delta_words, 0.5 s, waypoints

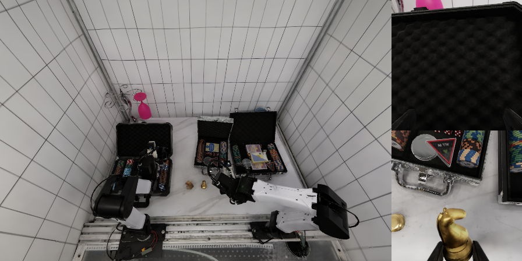R 150 798 325, -3 82 58, 99 -4 11, 30. L -245 772 505, -11 22 97, 99 8 10, 93. Camera 888, -1 77 64, 100 1 0

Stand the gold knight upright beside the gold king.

R left 44 down 7 near 2 tipaway 28 cw 6 tipleft 9 close 5 L right 0
